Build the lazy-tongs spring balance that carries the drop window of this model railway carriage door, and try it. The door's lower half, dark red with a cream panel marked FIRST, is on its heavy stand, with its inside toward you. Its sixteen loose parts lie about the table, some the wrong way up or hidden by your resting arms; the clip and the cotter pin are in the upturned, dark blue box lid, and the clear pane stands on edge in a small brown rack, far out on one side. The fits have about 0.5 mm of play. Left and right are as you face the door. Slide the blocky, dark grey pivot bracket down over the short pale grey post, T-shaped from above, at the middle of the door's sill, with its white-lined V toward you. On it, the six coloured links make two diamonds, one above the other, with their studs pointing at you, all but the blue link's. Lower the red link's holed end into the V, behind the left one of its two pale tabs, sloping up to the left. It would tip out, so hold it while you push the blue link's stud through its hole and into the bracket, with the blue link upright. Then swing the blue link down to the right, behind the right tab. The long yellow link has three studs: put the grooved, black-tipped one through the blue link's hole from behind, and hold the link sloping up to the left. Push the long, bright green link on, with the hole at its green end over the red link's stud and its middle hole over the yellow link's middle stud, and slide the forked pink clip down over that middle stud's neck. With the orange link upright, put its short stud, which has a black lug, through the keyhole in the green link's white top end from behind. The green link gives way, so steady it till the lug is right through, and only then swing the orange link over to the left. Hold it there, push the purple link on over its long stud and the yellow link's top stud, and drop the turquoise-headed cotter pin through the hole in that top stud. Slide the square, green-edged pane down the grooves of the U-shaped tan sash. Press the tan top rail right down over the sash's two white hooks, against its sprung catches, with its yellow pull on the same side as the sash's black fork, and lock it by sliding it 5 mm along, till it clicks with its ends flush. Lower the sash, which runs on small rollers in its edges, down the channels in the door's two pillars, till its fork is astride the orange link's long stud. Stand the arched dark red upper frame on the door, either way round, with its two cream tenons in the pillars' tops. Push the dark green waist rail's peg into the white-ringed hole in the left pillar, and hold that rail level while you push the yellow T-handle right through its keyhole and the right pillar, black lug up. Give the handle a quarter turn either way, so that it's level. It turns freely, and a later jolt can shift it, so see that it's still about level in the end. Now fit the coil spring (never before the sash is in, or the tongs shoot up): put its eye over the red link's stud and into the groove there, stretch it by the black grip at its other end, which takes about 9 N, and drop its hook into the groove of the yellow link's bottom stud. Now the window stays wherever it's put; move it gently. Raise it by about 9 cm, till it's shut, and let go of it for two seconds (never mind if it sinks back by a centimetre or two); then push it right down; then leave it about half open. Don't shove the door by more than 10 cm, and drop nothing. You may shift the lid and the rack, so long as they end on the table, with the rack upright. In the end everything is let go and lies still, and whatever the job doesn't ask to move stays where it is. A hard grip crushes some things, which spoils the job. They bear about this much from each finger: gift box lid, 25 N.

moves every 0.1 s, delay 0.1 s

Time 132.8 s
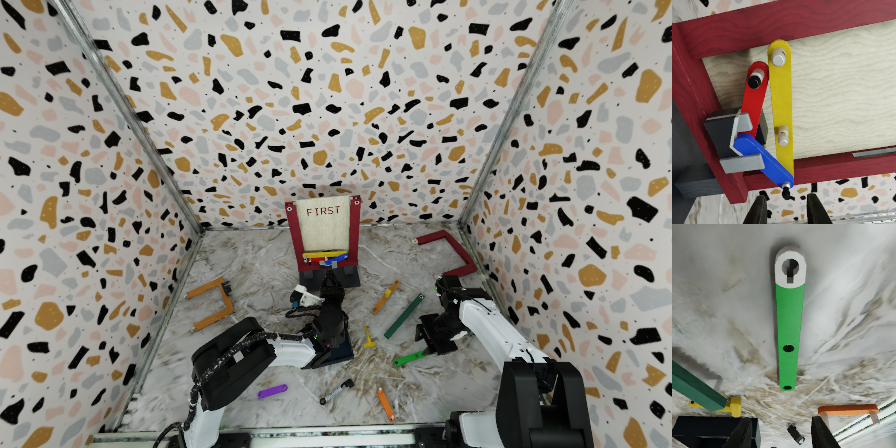C546 R556704316467594492527501404035 L491676362493501600515401502023

R493525502
R493521503503500501500
R493520501
R493518500
R494515498
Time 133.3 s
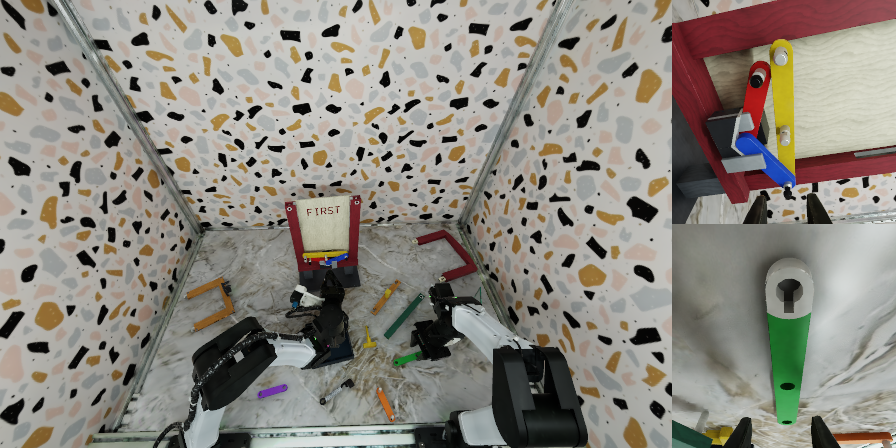C546 R554713316467594492526501404035 L491676362493501600515401502023

R495513497
R495513496500499501500
R495513495
R495511496
R495510495
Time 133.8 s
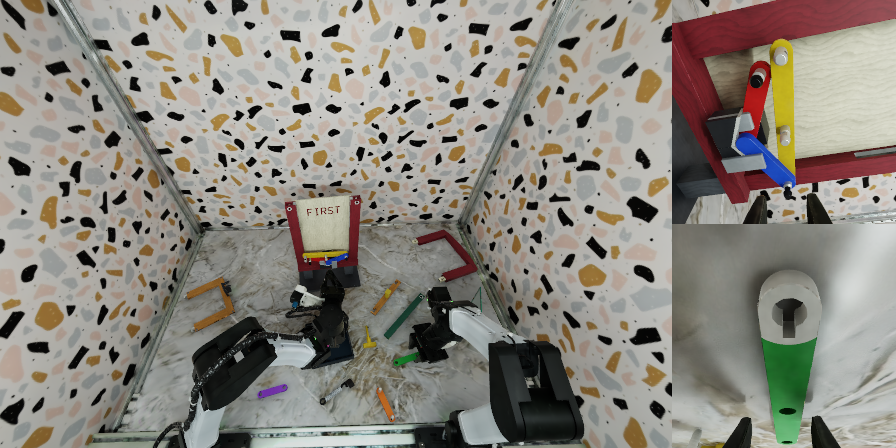C546 R554717315467594493526502404035 L491676362493501600515401502023

R495509496499499501500
R496508495
R496506495
R496504496
R496504496
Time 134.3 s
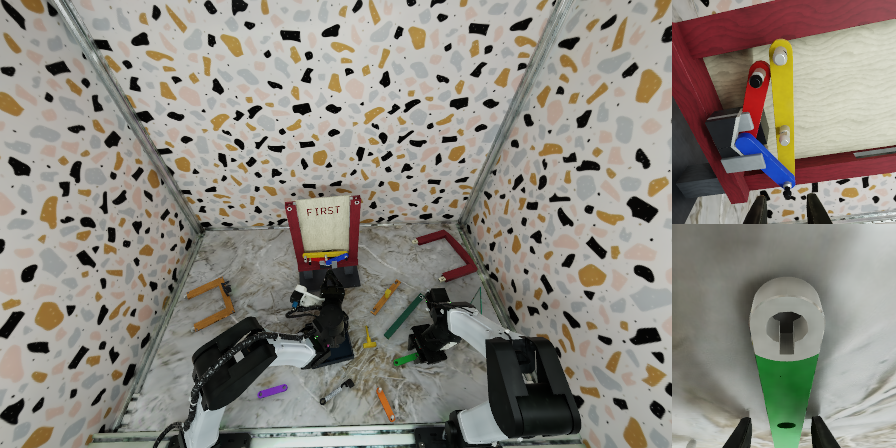C546 R553718315467594492526501403035 L491676362493501600515401502023

R496504496
R497504496
R497504496
R497504496
R497504496500499500472
R497504496500499500472
R497504497500499501487
R498501497501499501492
R498501497501499501492
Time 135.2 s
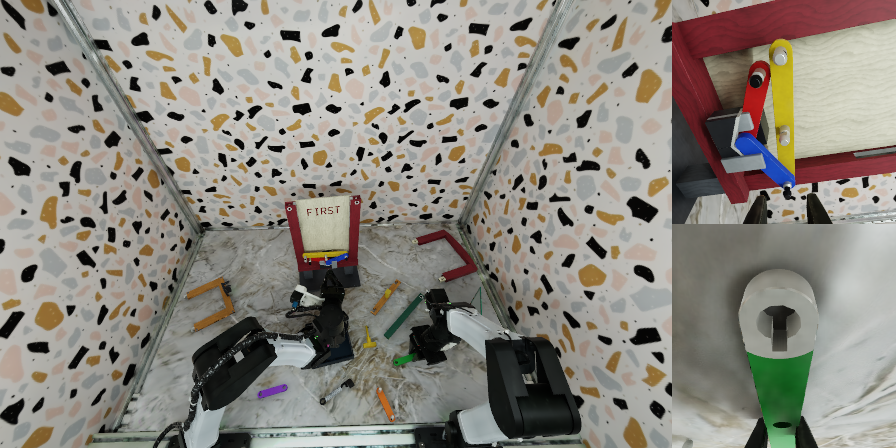C546 R553718314467594491526500403016 L491676362493501600515401502023

R499501497501499500492
R499501498
R499501497
R499501497
R499501497
R499501498
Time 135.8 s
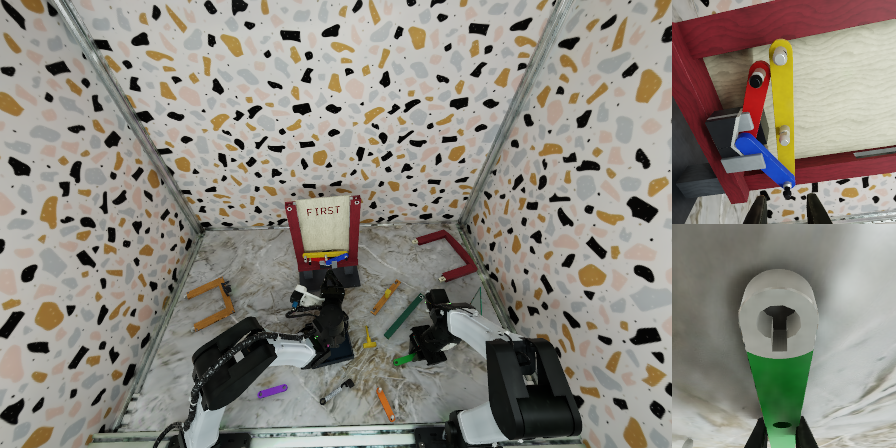C546 R553718314467594492526501404016 L491676362493501600515401502023

R499501498
R499501498
R500501498
R500501498 L499496502500504509500
R500501498 L497491503500507517500
R500501498 L494483502501513531500
R500501498 L489475502503517540500
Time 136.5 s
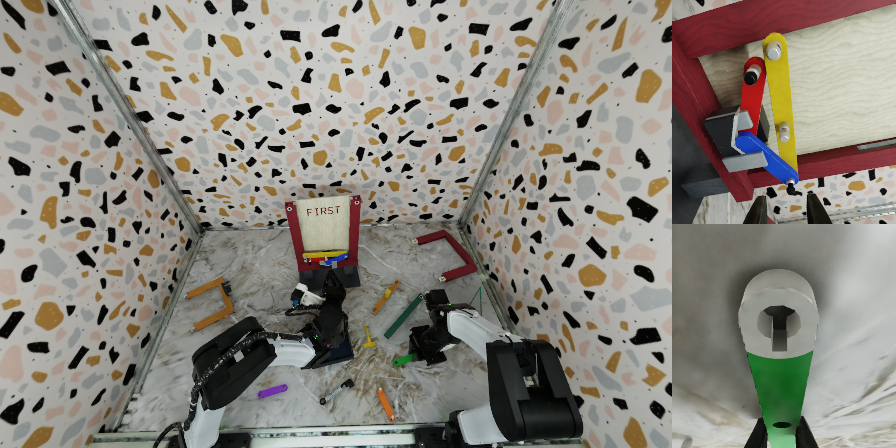C546 R553718314467594493527502404016 L492677363496502600524403502023

R500501498 L485467500507521545500
R500501498 L485466499510523547500
R500497496498500500490 L486475496513524549500
R500492494497500500490 L487481494515524550500
R499480495 L487485493519524550500
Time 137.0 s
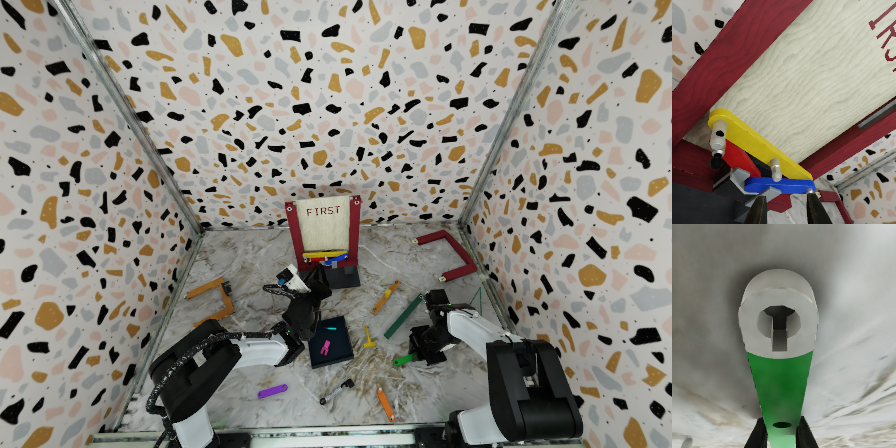C546 R553718314467594492527501404016 L483670364517501599570430489023

R498468496499500500490 L487483491522524548500
R493456509508500500490 L487483490526524546500
R487450519516500499490 L488482489529525544500
R476451530528500498490 L488484489533525543500
R467454539538500498490 L489485488535525542500
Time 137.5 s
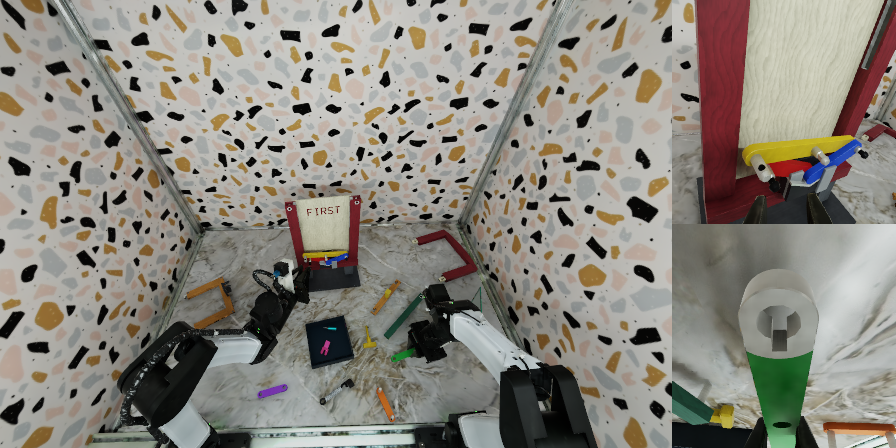C546 R549707315467594500530510405016 L473673365540503591590484460023

R459455548546500498490 L491487487538524541500
R456456554550501499490 L493490486539524540500
R453454559552502500490 L495497488540523540500
R450448563554504502490 L495502489540522539500
R447441565557503504490 L498501491543522537500
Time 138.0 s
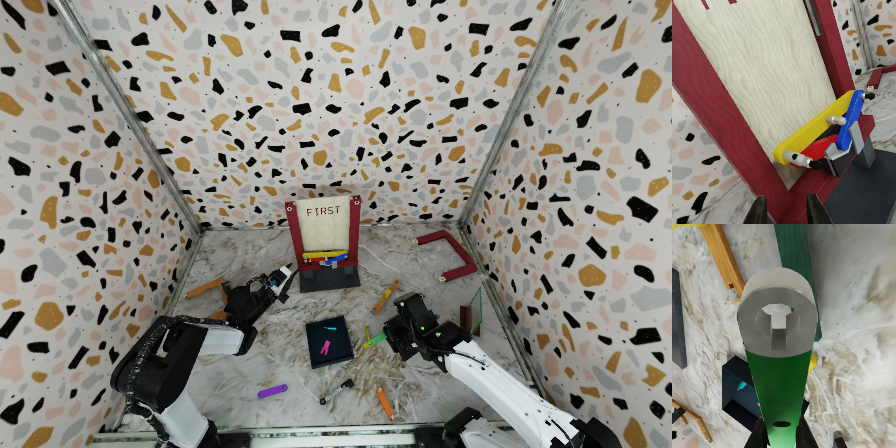C546 R530695325466584542541553426016 L465675365562498579571543445023

R444434566558502506490 L500496495545521535500
R443434565557502506490 L503492498548521533500
R443432562557501506490 L505491499549520532500
R445434557553500506490 L507492501547519529500
R449436552550499506490 L508494503544517527500
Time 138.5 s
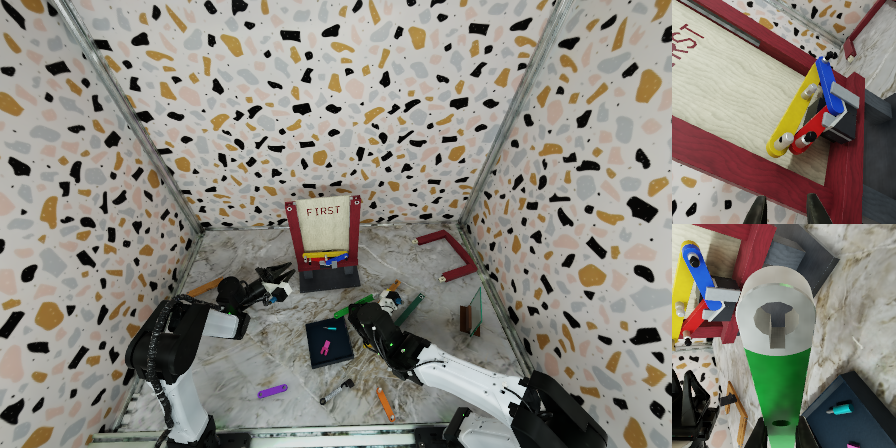C546 R506686342460550577546583470016 L462678369579495561532588466023

R460445543540500505490 L508495503535514520500
R467449536532501505490 L506498503525511515500
R480449525524502507490 L503501499514507509500
R489454518518502508490 L501503497507504505500
R495462513513502507490 L499503496503503502500
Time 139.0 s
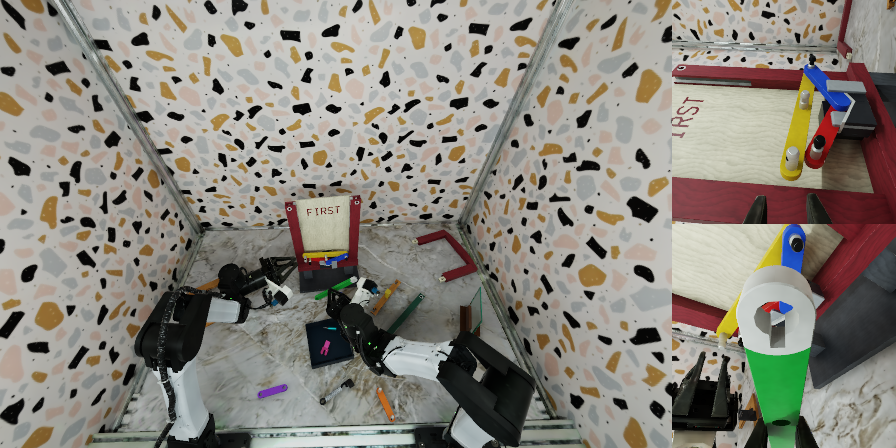C546 R493682352457525587549587499016 L465676372588493547509600498023

R496468511510502506490 L499502497
R497472510509502505490 L498502498
R497473510508502505490 L498499499
R498477509507502505490 L498499499
R499485506504502503490
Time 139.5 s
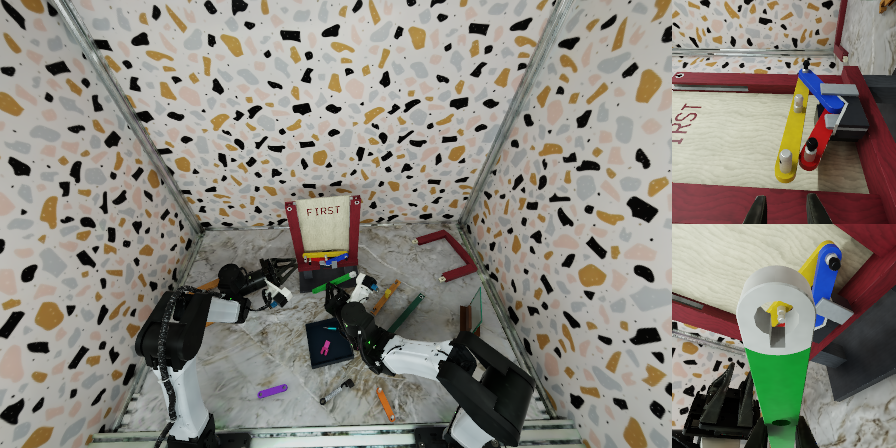C546 R492676354457517589546589505016 L464677371589494545508600499022

R501494503
hold
hold
hold
hold
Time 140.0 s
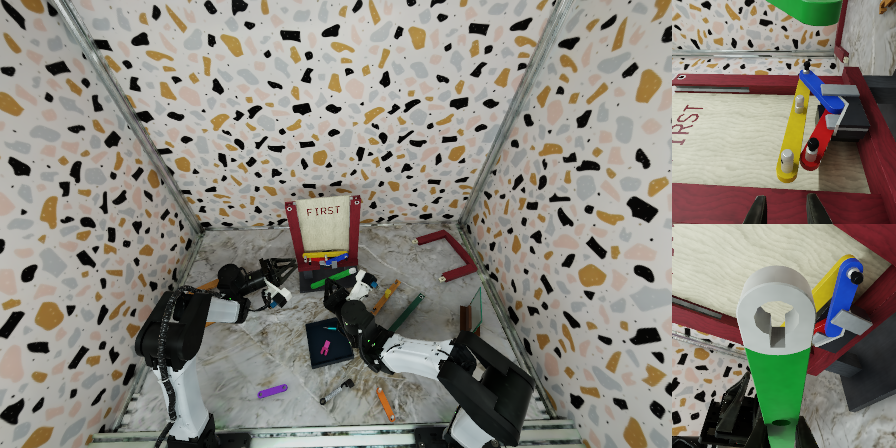C546 R491673355458513590544590507016 L464677371589493545508600500022

R500502500
hold
hold
hold
hold
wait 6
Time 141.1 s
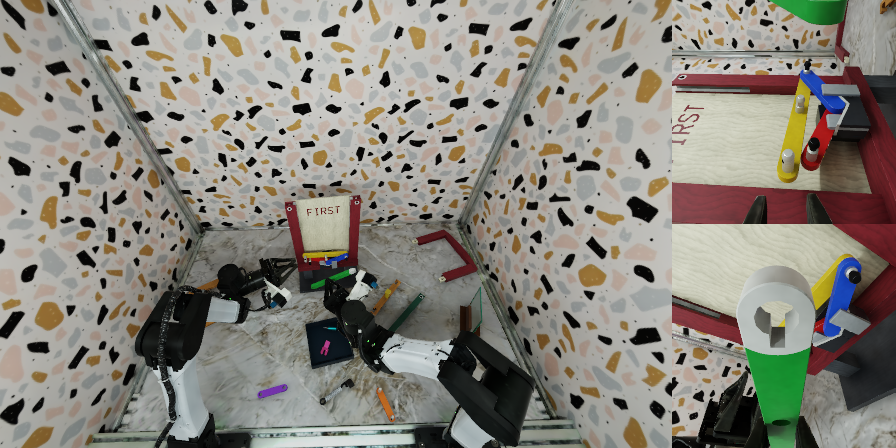C546 R491673355458514590544589507016 L464677371589493545508600500022

hold
L503500500
L505500500
L508500500500499500500
L511500501500498499500
L513500503501497499500
L515500503501497499500
L514499503501497499500
L513497504502497499500
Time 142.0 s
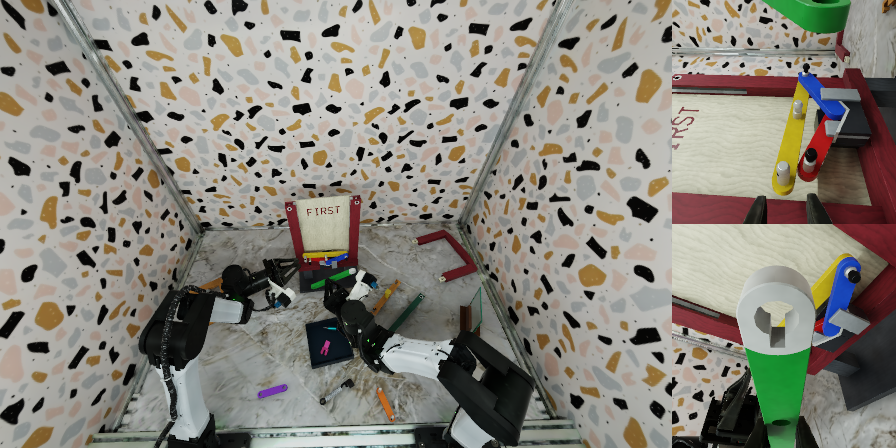C546 R491673355458514590544589507016 L467677372588493546508600500022

L509496503502497499500
L509496504502498499500
L509495504502498499500
L509495504
L510495503
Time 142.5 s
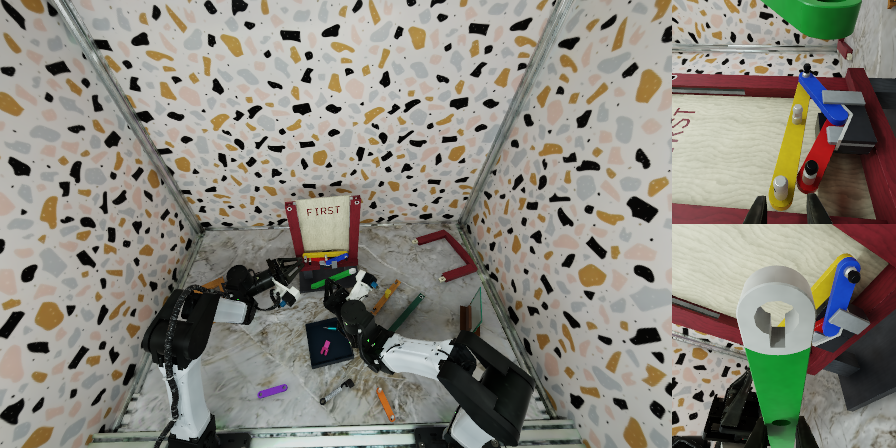C546 R492673355458514590544590506016 L470678373587492548509600500022

L509496503
L509497504
L508497503
L507498503
L506498502
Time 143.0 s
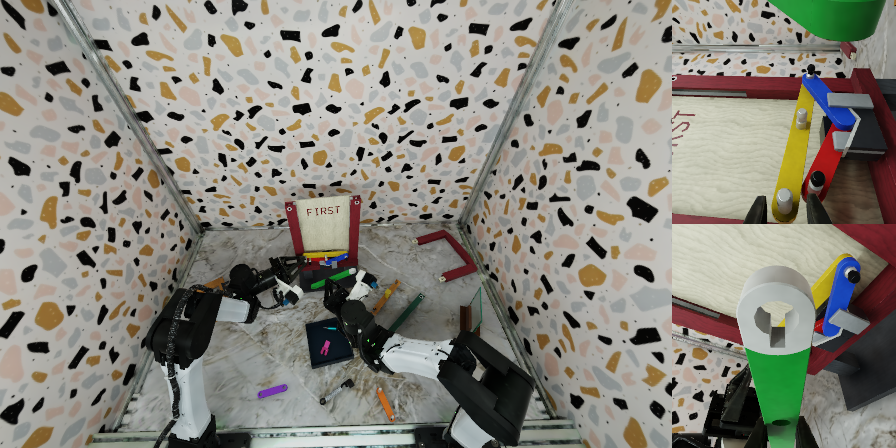C546 R492673355458514590544590506016 L472677374587491548509600501022

L506499501
L506499501
L506499500
L504499501500500501477
L502500501500499501477
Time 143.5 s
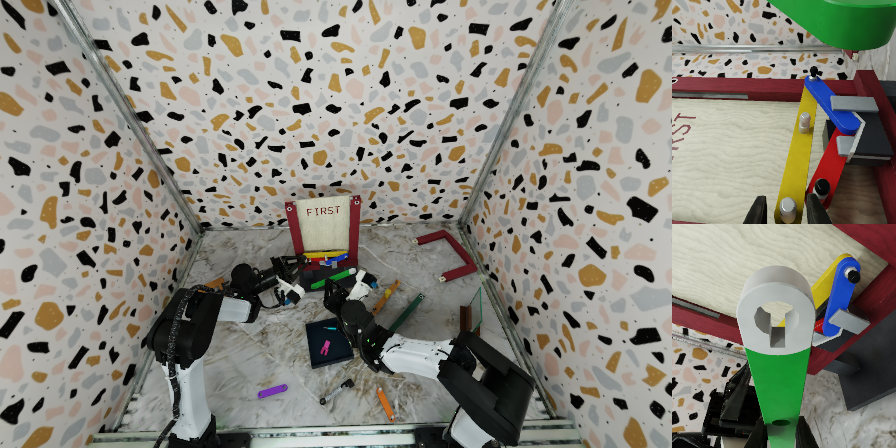C546 R492673355458514590544590506016 L473676374587491548510600502015

L500500501500499501492
L500500500501500500493
L500500500500500500492
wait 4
L499501501499500502492
L498502503497500503492
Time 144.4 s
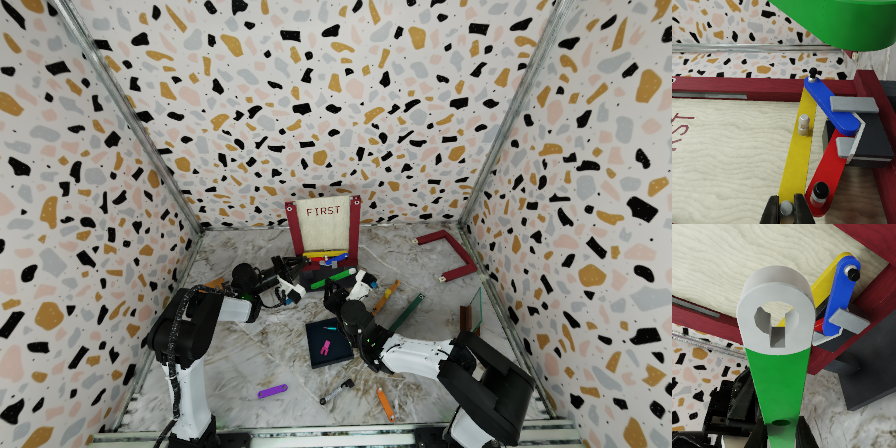C546 R491673355458514590544590506016 L473676374587491549509600502008

L498501503496501506492
L498500502495502508492
L500499500495503510492
L503498499495504511492
L503498497495503511492
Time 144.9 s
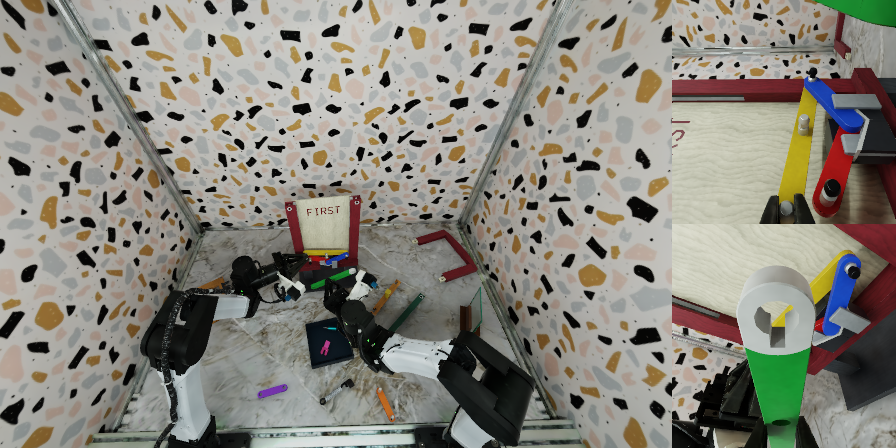C546 R491673355458514590544590506016 L473674375588497547503600500008

L502498496495502511492
L502498495495501511492
L503497495495501511492
L503497495496501511492
L503497495496501511492
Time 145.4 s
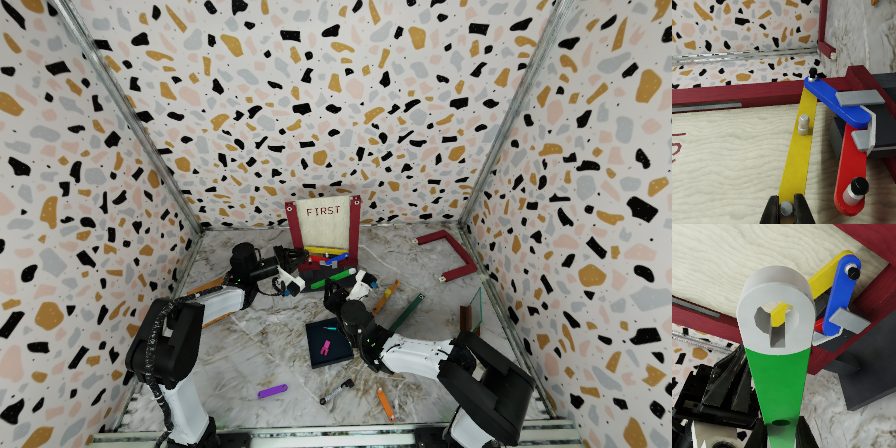C546 R491673355458514590544590506016 L474670376588509546491600498008

L503496495496501511492
L503494495497500510492
L503494496498500508492
L502493496499500507492
L501495496500500504492
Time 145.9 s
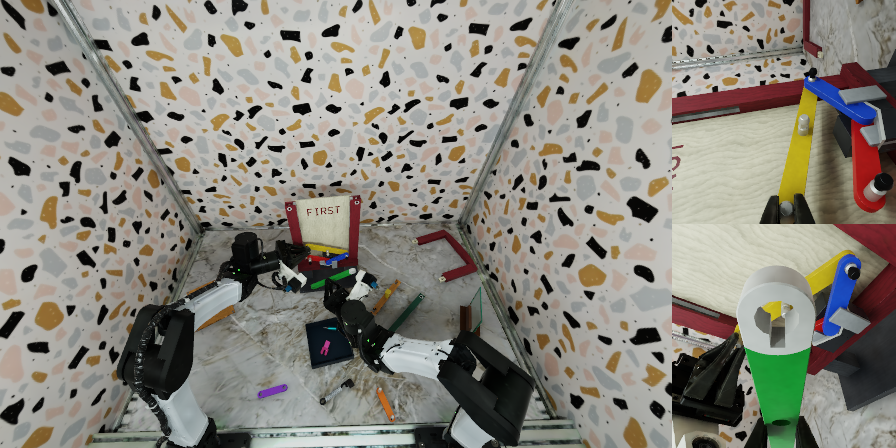C546 R491673355458514590544590506016 L475667376587519545480598497008

L501497496
L500498496
L500498496
L500498496
L500498496
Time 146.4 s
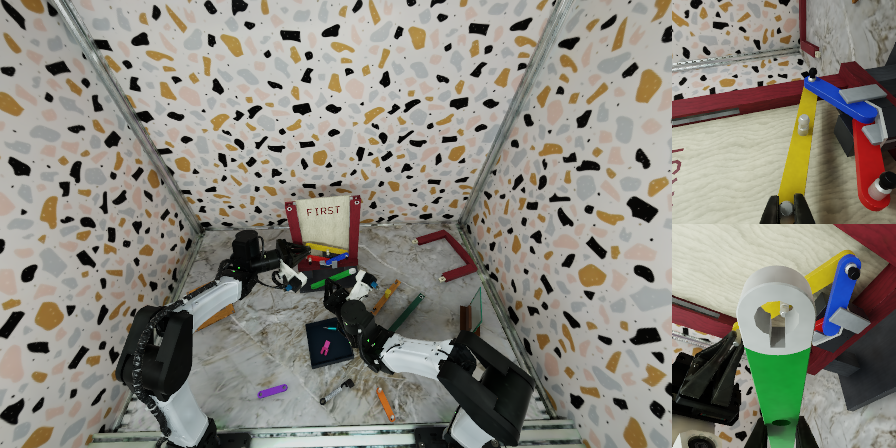C546 R491673355458514590544590506016 L476666376587521545478598497008

L500499496
L500499497
L499500498
hold
hold
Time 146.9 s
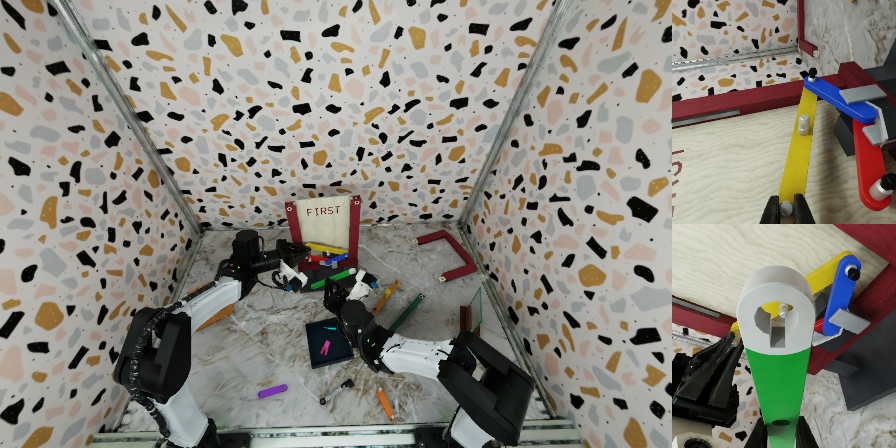C546 R491673355458514590544590506016 L476666376586522546477597497008

R500500505
R500500510
R497500518
R494500523
R492500524
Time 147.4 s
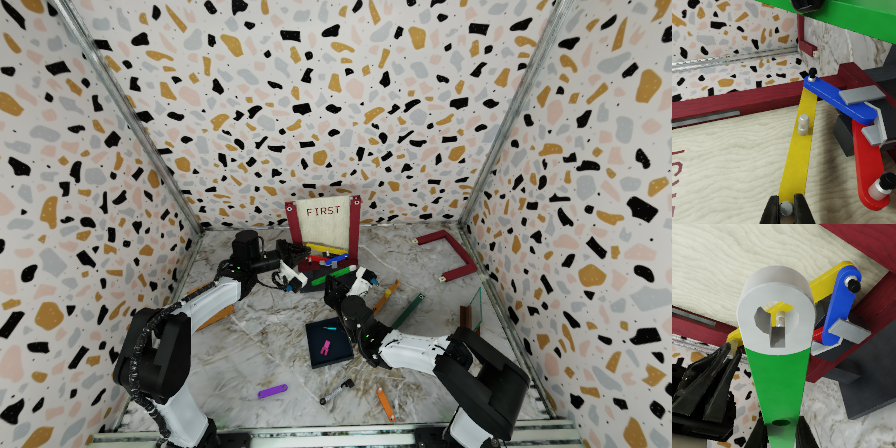C546 R492673359459514590544590506016 L476666375586522546477597496008

R493501521
R494501516
R495502513
R496503510
R497503509
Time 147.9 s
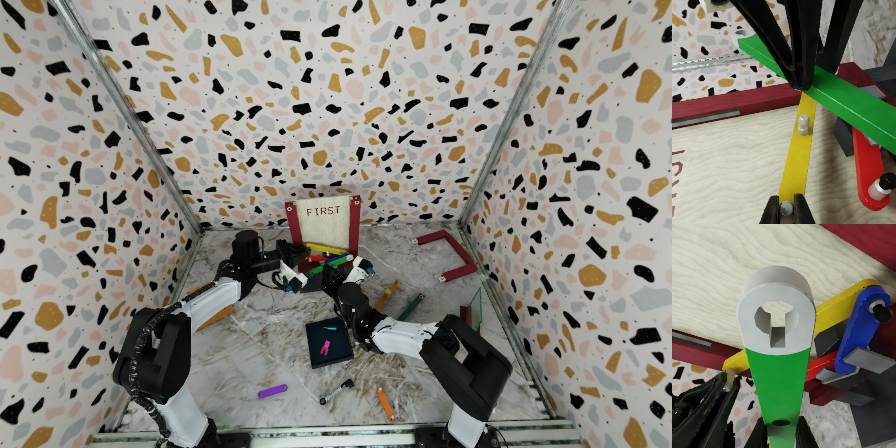C546 R490673367459513590542590506016 L476666375586522546477597497008

R498504506
R498504506
R498503506
R498503506
R498503505
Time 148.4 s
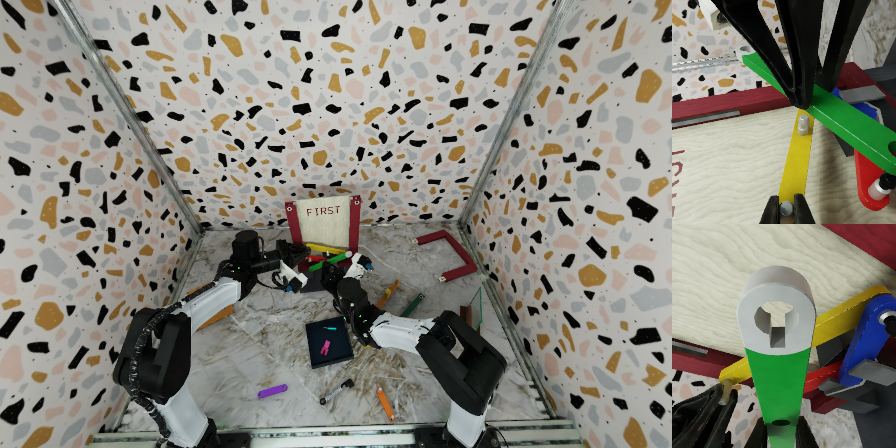C546 R489673370459513590542591506016 L476666375586522546477597497008

R498504504
R499504503
R499503502
R499503501
R499503500
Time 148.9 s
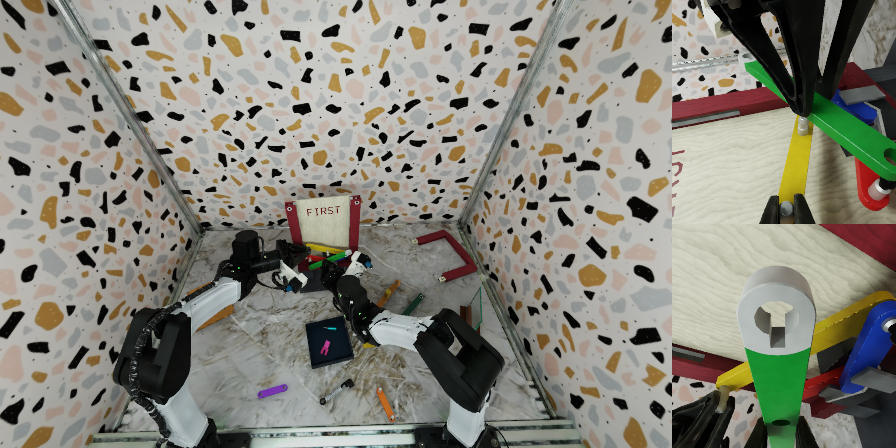C546 R489673372459513590542590506016 L476666375586522546477597497008

R499503500
R499503500
R499503500
hold
hold
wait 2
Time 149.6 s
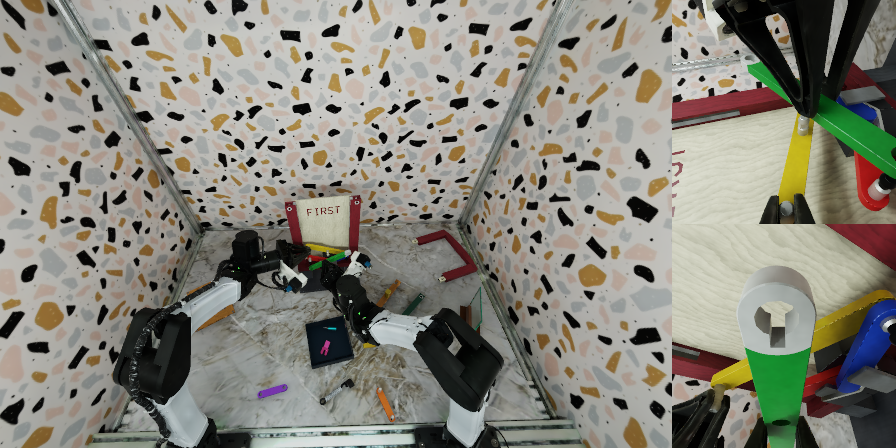C546 R489674372459514590544590506016 L476666375586522546477597497008

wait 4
R499500500
R497501498498500502490
R495502498498500503490
R497502499498500503490
R497502499498500503490
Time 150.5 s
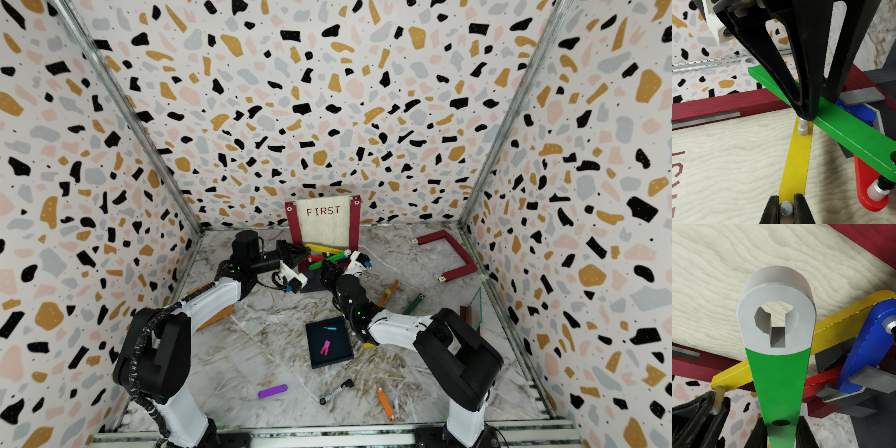C546 R488674372459515590544590505016 L476666375586522545477597497008

R498501498
R498500498
R498500498
R498500498
R498500498
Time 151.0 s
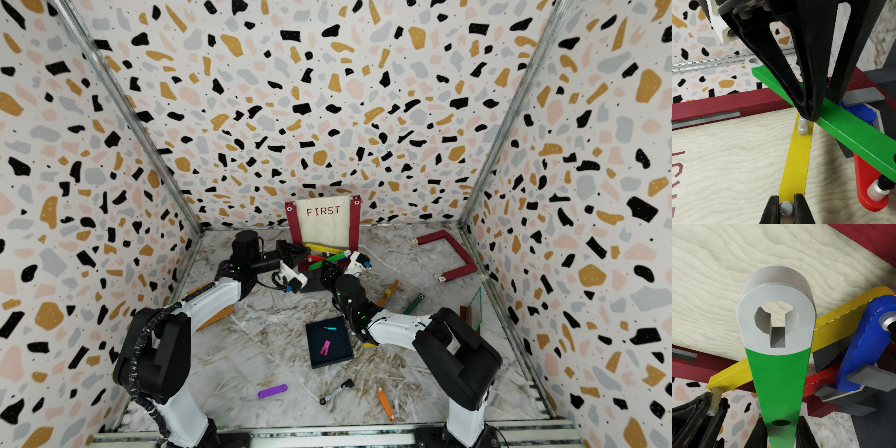C546 R488674372459515590543590504016 L476666375586522545477597497008

R498500498
hold
hold
hold
R502500502
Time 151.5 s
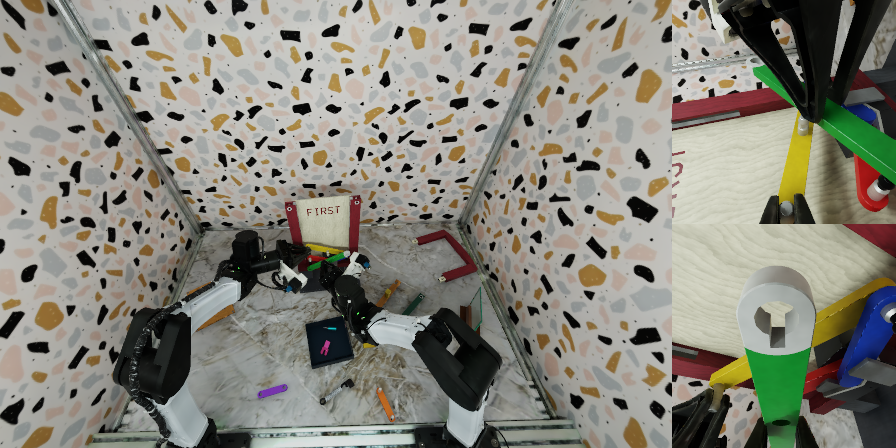C546 R488674371458515590541591504016 L476666375586522545477597496008

R503500504
R503500505
R502500507
R502500507
R503501507
R504502506
R504502506
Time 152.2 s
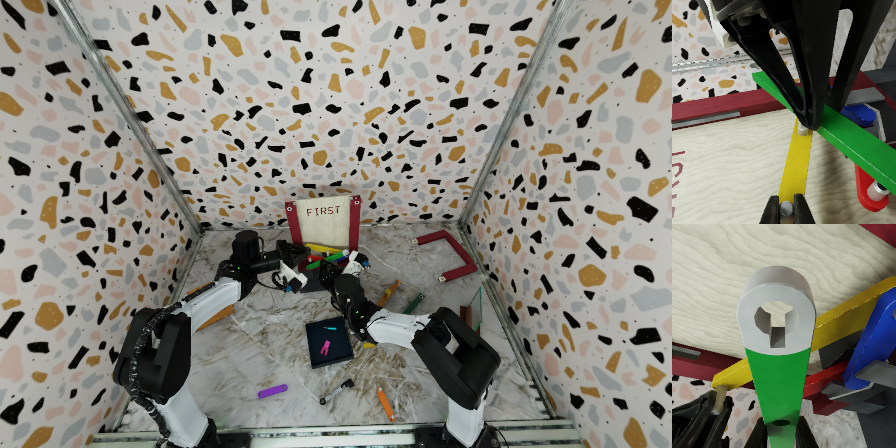C546 R487674372457515589541591504016 L476666375586522545477597496008

R504501505
R504501505
R504501505
R504501505
R503501504
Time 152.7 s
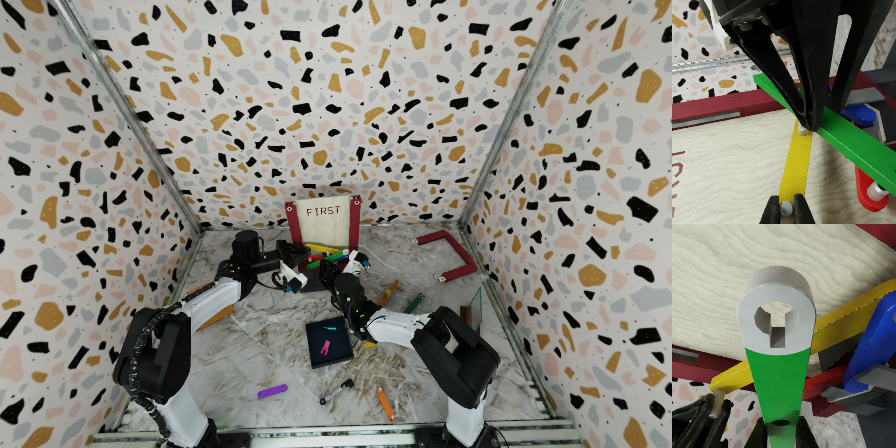C546 R487674373458515589541591504016 L476666375586522545477597496008

R502501503
hold
hold
hold
hold
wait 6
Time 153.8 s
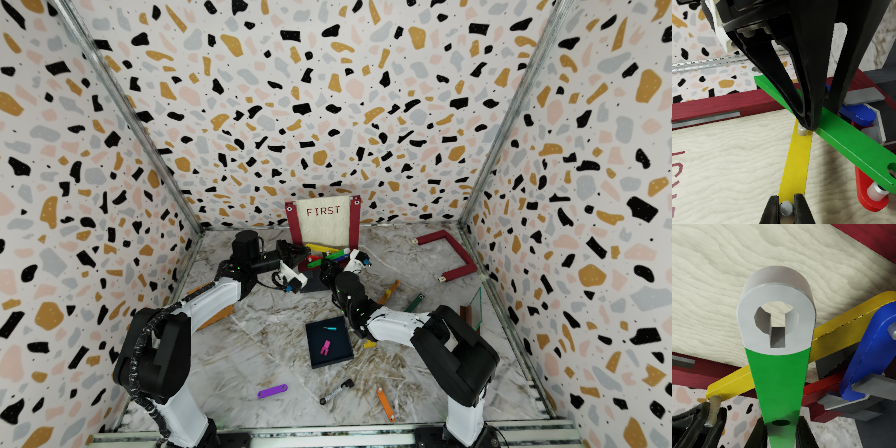C546 R488674374458515590542591504016 L476666375586522545477597496008

R500500501
R500499501500501501490
hold
R500500501
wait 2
R500499501
hold
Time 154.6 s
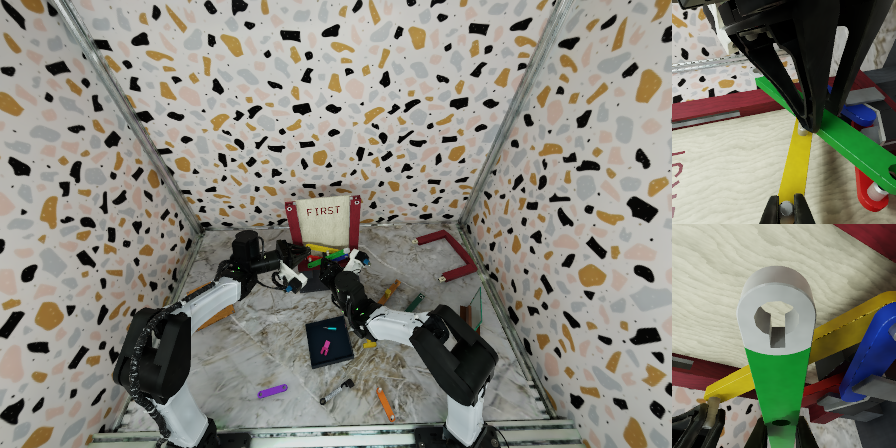C546 R488674374458515590542591504016 L476666375586522545477597497008

hold
R500500502
hold
R500500502
hold
